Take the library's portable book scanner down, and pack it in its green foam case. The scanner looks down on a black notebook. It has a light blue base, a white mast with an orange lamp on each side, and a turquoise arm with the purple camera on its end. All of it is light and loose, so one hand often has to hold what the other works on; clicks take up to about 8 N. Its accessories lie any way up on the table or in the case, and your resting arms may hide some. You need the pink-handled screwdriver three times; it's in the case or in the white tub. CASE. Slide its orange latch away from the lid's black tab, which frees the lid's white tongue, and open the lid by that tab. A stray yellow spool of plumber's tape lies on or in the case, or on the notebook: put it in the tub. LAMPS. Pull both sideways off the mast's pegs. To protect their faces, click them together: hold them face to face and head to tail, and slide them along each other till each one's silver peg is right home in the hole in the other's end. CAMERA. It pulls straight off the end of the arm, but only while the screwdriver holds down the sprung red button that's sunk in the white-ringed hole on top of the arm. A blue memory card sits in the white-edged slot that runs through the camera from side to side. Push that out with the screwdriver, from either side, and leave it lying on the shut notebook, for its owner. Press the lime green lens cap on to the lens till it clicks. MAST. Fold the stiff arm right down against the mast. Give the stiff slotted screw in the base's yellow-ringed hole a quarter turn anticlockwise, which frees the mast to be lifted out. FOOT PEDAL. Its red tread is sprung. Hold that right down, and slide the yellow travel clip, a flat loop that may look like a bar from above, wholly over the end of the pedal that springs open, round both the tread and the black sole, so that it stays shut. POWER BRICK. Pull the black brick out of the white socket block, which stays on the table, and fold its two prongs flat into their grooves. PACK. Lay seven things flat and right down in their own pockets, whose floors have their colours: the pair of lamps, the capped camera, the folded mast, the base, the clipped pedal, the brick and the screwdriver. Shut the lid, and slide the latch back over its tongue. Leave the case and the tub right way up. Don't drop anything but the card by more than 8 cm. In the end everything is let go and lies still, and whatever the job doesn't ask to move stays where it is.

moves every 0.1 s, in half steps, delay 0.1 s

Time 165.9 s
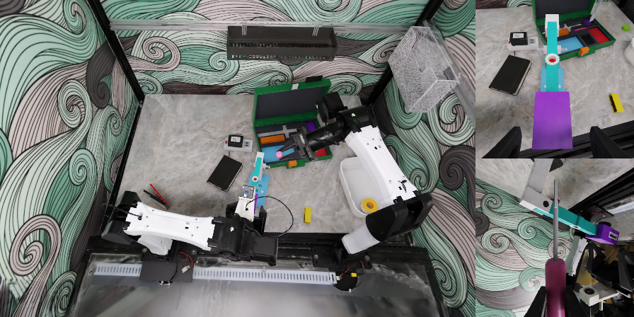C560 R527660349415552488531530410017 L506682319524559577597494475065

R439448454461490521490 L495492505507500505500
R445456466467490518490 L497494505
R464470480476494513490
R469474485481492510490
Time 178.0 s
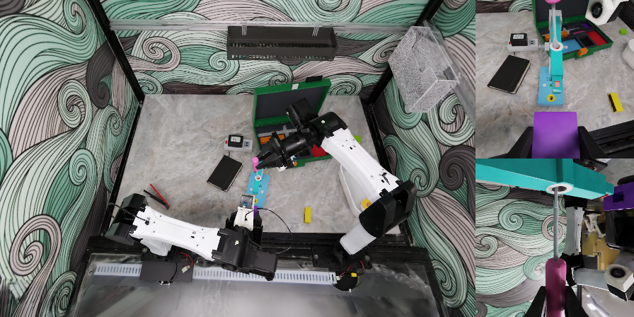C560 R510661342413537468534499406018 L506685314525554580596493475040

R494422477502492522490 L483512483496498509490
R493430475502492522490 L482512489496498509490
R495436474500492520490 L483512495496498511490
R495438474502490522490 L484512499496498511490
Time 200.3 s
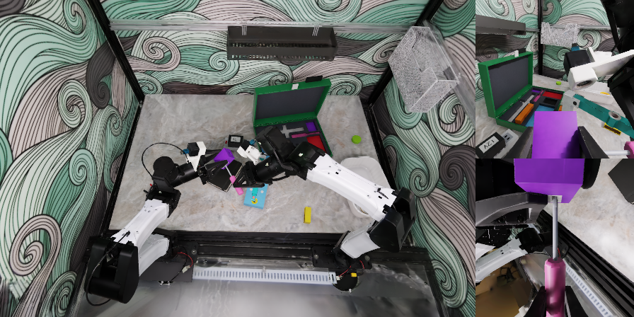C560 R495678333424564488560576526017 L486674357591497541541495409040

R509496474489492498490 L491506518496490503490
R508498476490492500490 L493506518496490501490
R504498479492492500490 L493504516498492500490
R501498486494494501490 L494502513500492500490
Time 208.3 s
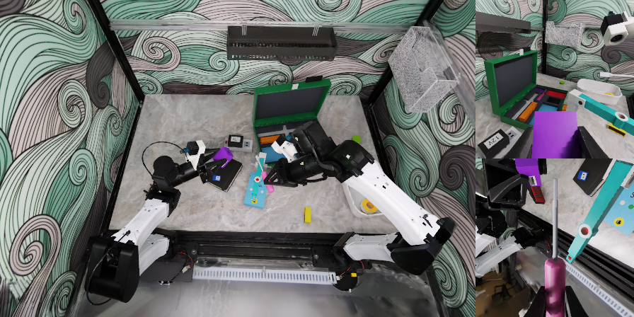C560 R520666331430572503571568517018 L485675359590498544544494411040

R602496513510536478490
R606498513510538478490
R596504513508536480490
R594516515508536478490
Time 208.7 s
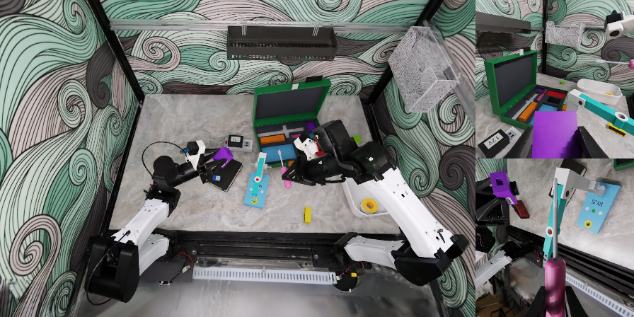C560 R534665333438577517578562505018 L485675359590498544544494411040

R595526517506536477490
R584534515504534477490
R583548517501534475490
R583556519500536476490
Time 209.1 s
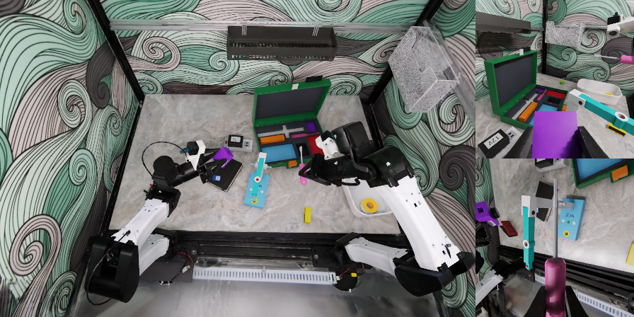C560 R546667336448580529583556493018 L485675359590498544544494411040

R574552517500534480490
R571556521500536478490
R568560524500538480490
R560556525501536482490
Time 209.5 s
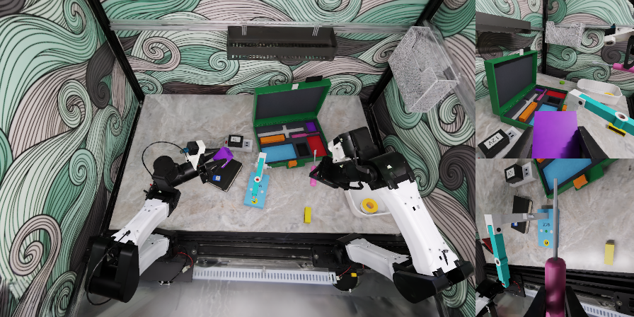C560 R556675338460586533585548479018 L485675359590498544544494411040

R558564530501540482490
R553568533500540480490
R551566531501538482490
R547570534500540480490
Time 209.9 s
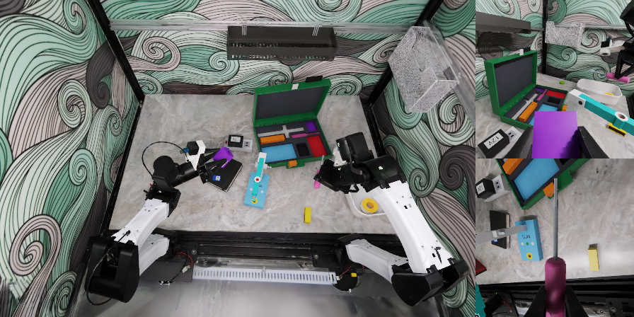C560 R562685341472590534585540464018 L485675359590498544544494411040

R543576535498542480490
R539576533498540480490
R536582532496540478490
R532582531496540478490
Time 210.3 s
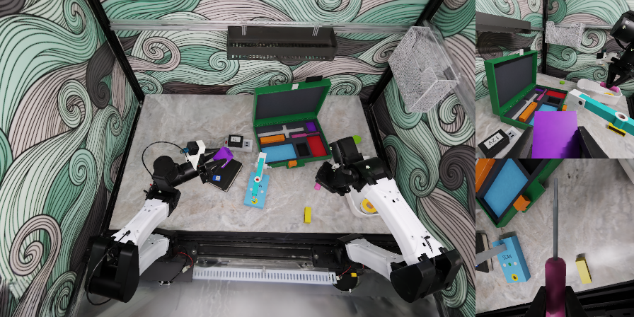C560 R567697344485593533581531449018 L485675359590498544544494411040

R528582529496538478490
R521584527494538477490
R517586523494536477490
R512586522493536475490
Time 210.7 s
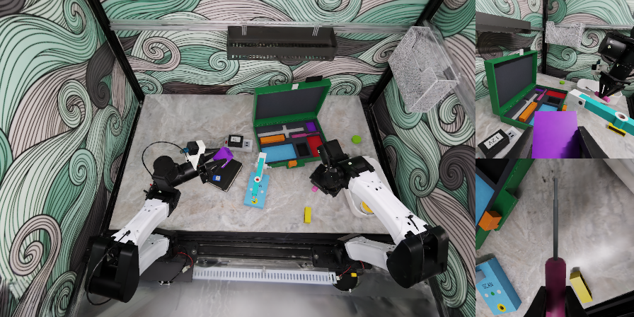C560 R569710347497596526575519436018 L485675359590498544544494411040

R511586516494534477490
R511576514496530478490
R512566510498526480490
R513554506501522482490
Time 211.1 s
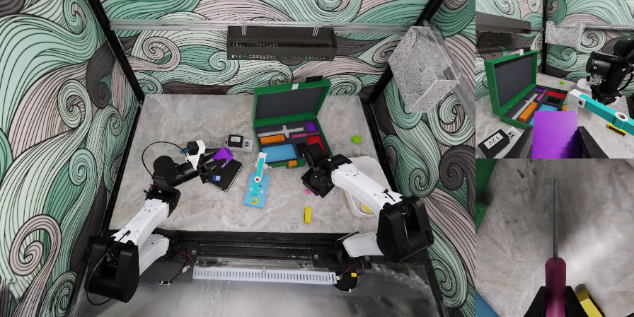C560 R567723350507598518568508427018 L485675359590498544544494411040

R516546501501518484490
R518540499503514485490
R519534494503510485490
R519530492504508487490
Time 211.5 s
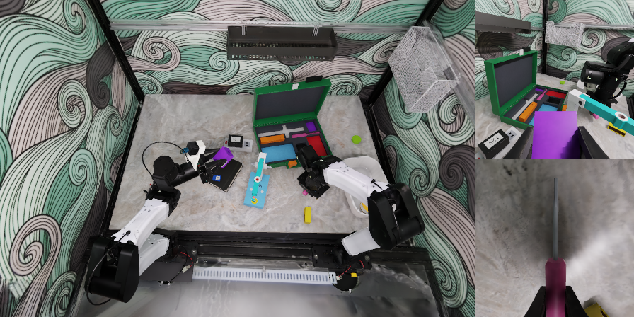C560 R567730351511598516563506423017 L485675359590498544544494411040

R521526492502506487490
R521522492502506487490
R521522490501506486490
R522524488501506486490
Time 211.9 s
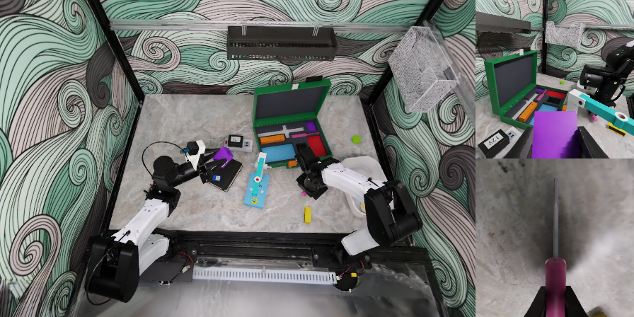C560 R566733352511598517563507422017 L485675359590498544544494411040

R522524488499506486490
R522520488499504486490
R522514488500504488490
R522510486502504487490
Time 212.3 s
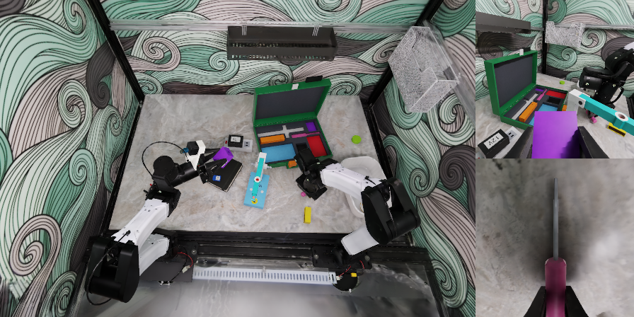C560 R566735352511598517563507422018 L485675359590498544544494411040

R524510485499504486490
R524508485499504486490
R522506486499504486490
R520506486500504488490
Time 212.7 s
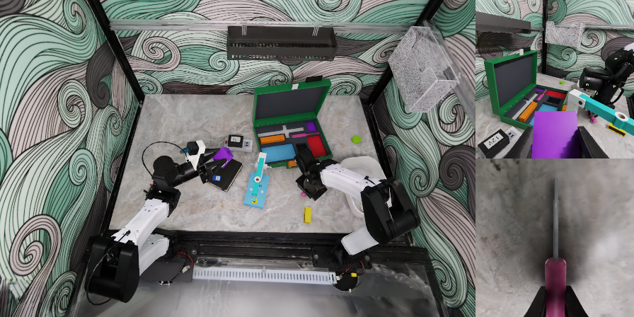C560 R567735352512598517562506422018 L485675359590498544544494411040

R514504489500504492490
R511502492
R507502493
R505500493
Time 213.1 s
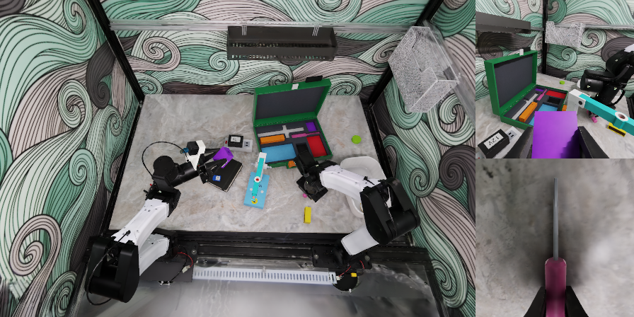C560 R569736351516597519562505421017 L485675359590498544544494411040

R501500494
R501500496
hold
hold
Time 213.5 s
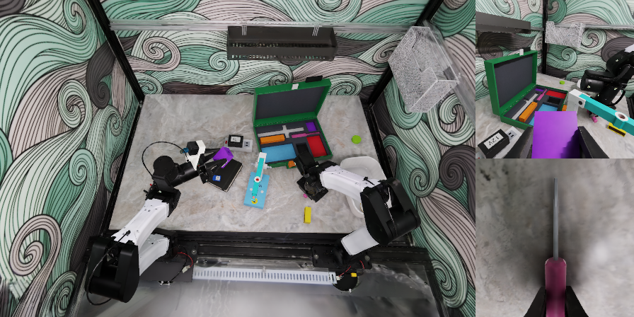C560 R569736351517597519561504421017 L485675359590498544544494411040

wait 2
R498500498498498500524 L517488517487502494490
R498500498498498500524 L533476535471504487490
R493470497501500504517 L544466553462502481490
R486440499505500507500 L547460558457502477490
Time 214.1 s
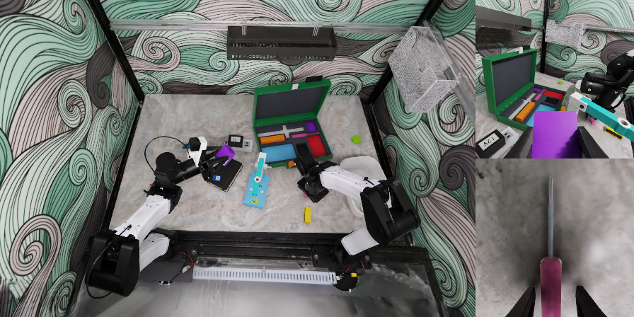C560 R570736350518597517561502421040 L488674362590499543543486411040

R482436503509500506500 L532472543466500482490
R478432524523502514500 L535472544464498480490
R478438537532504520500 L541472547459500479490
R478436547539504525505 L556468559455502476490
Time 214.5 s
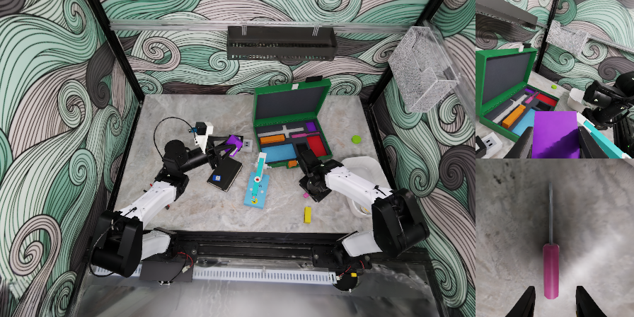C560 R569728349515597521561508421040 L494670369590499543540466415040

R475434553544504530505 L558472562452500474490
R474436556547504532506 L562480560451500475490
R472436558549506532500 L566482557451500475490
R469432563551504533500 L568482557451500475490
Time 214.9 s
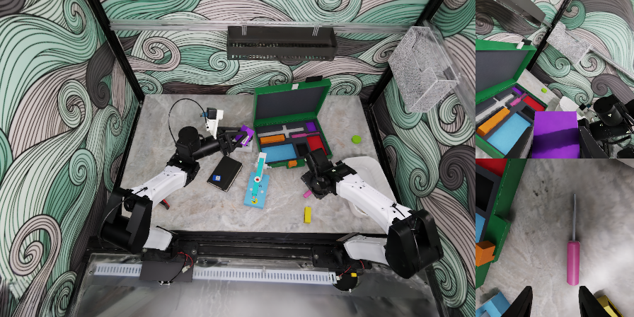C560 R567719353504592539557530424046 L504668378591500541534443425040

R468426567553504535500 L569484556451500475490
R470422569553504535505 L573492554449500475490
R468418569555504534505 L575498553449500475490
R468412571558504536506 L578506548447500475490
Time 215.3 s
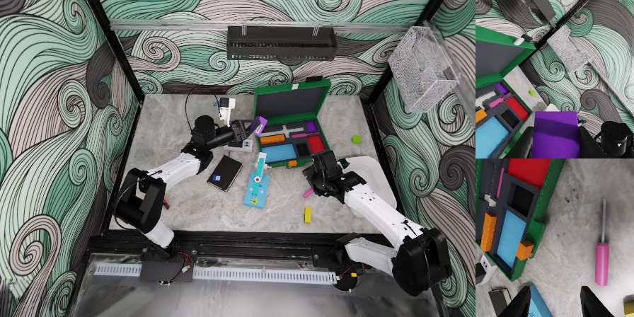C560 R564712358493582557550552431050 L516667387591499540525423441040

R468410569558504536500 L580510546447500475490
R475424560546504528500 L555506532462500481490
R474418558546502528500 L556508530462500481490
R475414560551502531500 L563510531460500481490
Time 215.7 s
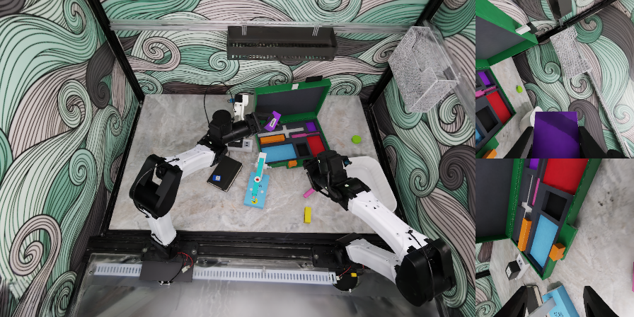C560 R562705364485569571541570441055 L527669393592499540517410460040

R479422551544502526500 L554504527470498483490
R479414551548502528506 L561512523466500484490
R475404553553502531506 L567518522462500481490
R480414546548502526500 L557512524468500484490
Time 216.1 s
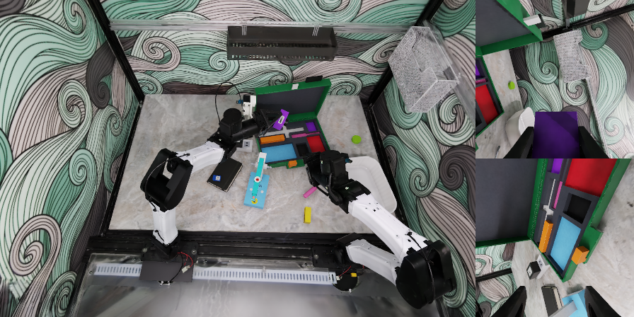C560 R560700368480557580533581451059 L536671397592499540510403476040

R478408547550502527500 L563522521465500484490
R475398549553502531500 L566524518462500483490
R477406543548500528500 L556516518468500484490
R478404545550502529506 L538514509478500490490
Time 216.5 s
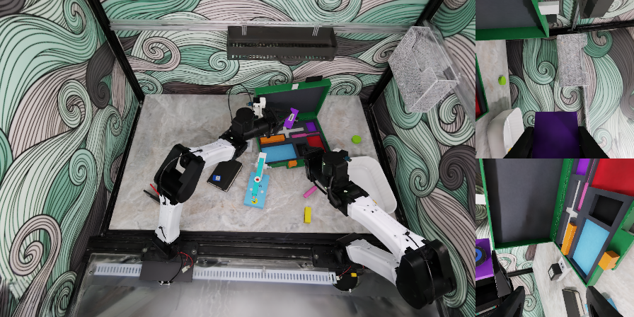C560 R558694373477542588523590463060 L545675400592499540502400492040

R480398546555502531506 L515508505487500494490
R481396548557504534506 L507498507495498495490
R482394544557504532500 L505496507
R484392535555504531500 L505496507
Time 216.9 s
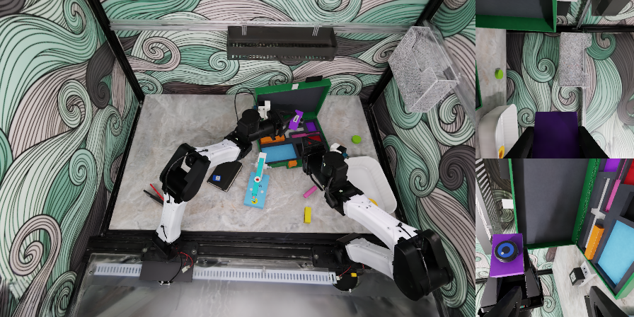C560 R556688378475525593513597477068 L549677399592499539499400500040

R488404525545502524500 L507496505
R490418522536502518500 L507498505
R492436524527502513500 L505500503
R493448526522502510500
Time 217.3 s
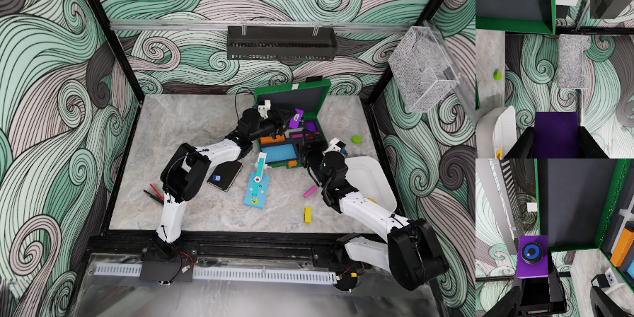C560 R555682382475511596505599489068 L549676400592499540499400500040

R491446528522502508500
R493436528524502508500 L500494500
R493430530524502510500 L500494498
R495430529524502508500
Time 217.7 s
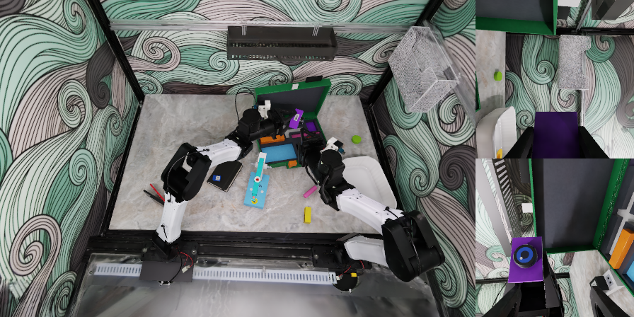C560 R554684384475512596505599489068 L549677400592499540498400500040

R496436523522502508500
R495438519522500508500
R497440515522500508500
R496442513522500508500
